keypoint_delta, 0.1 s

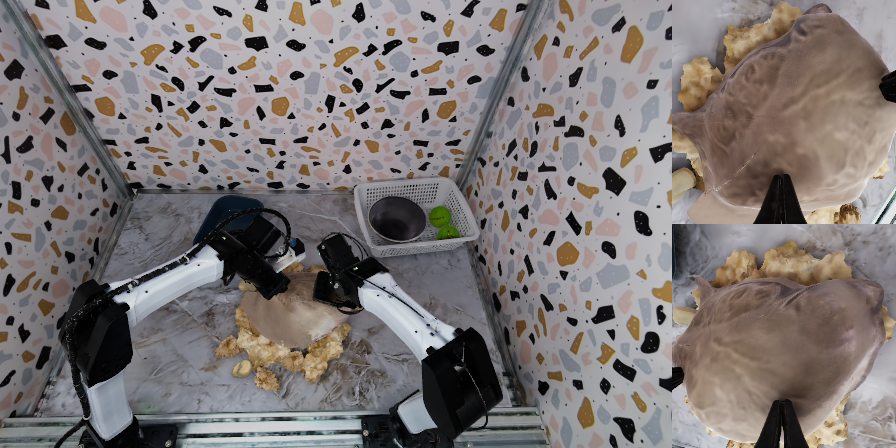R 6 794 416, -28 91 31, 94 32 -10, 0. L -103 797 437, 41 90 13, 63 -18 -76, 0. Camera 930, 3 78 63, 100 -4 0

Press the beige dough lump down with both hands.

R508474507484483520482486522 L488475498512492509513492509
